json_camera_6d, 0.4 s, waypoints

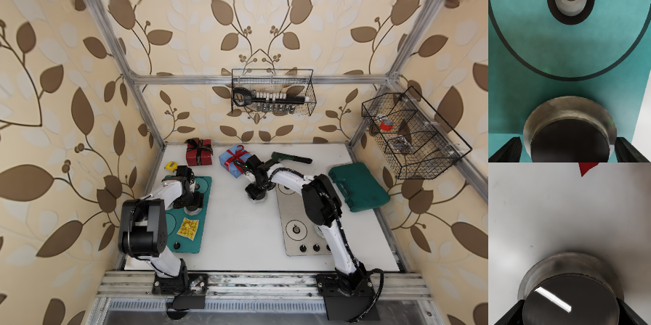R 65 146 991, -11 49 86, 79 -49 38, 78. L -239 195 926, 2 48 88, 100 -2 0, 81. Camera 888, -1 -63 -78
{"right": {"position": [0.065, 0.146, 0.991], "rotation": [-0.606, -0.723, 0.332, 0.788, -0.488, 0.377], "gripper": 0.078}, "left": {"position": [-0.239, 0.195, 0.926], "rotation": [-0.018, -0.878, 0.478, 1.000, -0.023, -0.005], "gripper": 0.081}}

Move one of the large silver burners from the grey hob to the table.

{"right": {"position": [0.061, 0.146, 0.992], "rotation": [-0.612, -0.723, 0.319, 0.782, -0.496, 0.377], "gripper": 0.071}, "left": {"position": [-0.239, 0.195, 0.927], "rotation": [-0.018, -0.878, 0.478, 1.000, -0.023, -0.005], "gripper": 0.080}}
